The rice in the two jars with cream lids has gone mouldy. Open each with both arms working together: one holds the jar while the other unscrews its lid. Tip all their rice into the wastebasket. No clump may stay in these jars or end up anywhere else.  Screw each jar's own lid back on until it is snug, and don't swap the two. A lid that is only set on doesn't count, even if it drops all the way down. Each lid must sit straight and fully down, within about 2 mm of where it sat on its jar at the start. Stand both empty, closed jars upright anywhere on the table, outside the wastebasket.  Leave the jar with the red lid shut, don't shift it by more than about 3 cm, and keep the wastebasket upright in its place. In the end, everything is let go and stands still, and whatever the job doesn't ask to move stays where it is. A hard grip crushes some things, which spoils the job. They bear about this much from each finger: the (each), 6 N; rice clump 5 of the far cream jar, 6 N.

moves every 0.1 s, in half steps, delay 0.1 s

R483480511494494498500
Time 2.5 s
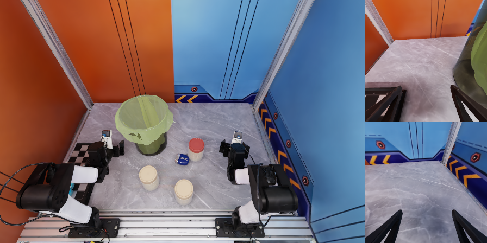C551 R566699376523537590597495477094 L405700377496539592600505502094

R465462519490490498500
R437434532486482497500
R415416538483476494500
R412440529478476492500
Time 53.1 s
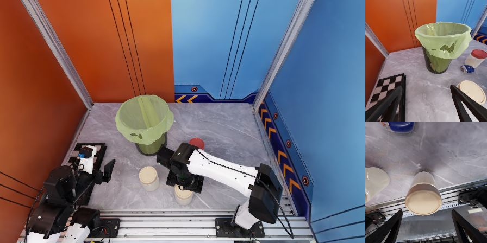C551 R501688311504600496597495475093 L418662332521534592597506476093

R484518509506496507500
R486522508504496506500
R488520508504496506500
R486516508504496506500
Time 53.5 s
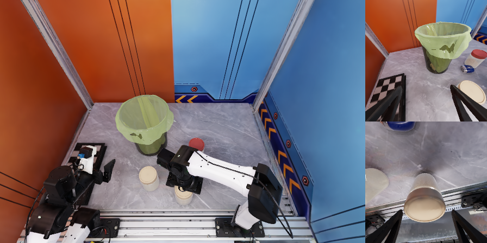C551 R501691311503600497597496475093 L418662332521534592597506476093

R489516507504496506500
R489516507504496506500
R492516505503496503500
R492512505504496506500
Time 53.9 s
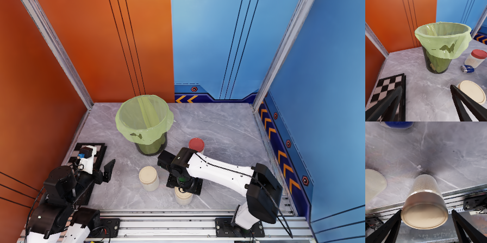C551 R501694311503600497597497475093 L418662332521534592597506476093

R492506505505496504500
R492502505503496503500
R492498505503496503500
R492498505503496503500
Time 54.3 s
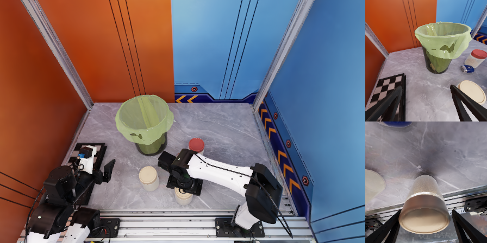C551 R501696311502600497597497475093 L418662332521534592597506476093

R492496505503496503500
R492498505
R494498504
R494498504
R497498503
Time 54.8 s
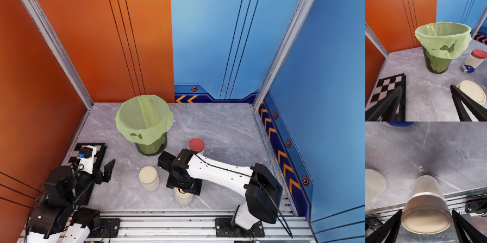C551 R500696312501600498597498476093 L418662332521534592597506476093

R497498503
R497498501
R499498502
R499498504
R499498504
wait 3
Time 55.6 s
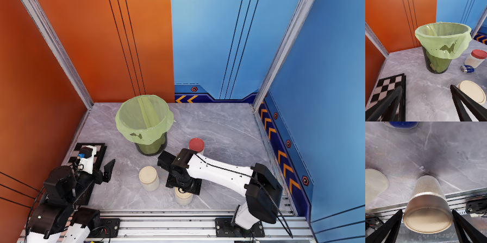C551 R500696312501600498597499477093 L418662332521534592597506476093

hold
R500500500500500500491
R500500500500500500491
R501500498500500500482
R500500500500500500482
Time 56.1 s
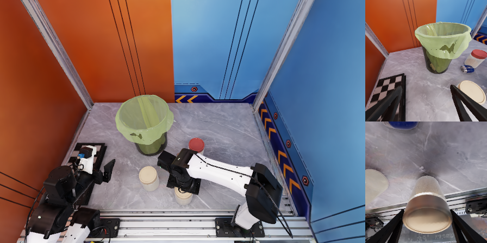C551 R500695312501600499597499477084 L418662332521534592597506476093

R500500500500500500482
R500500500500500500491
R500500500500500500491
R501474498499504504491 L526502493500512500500
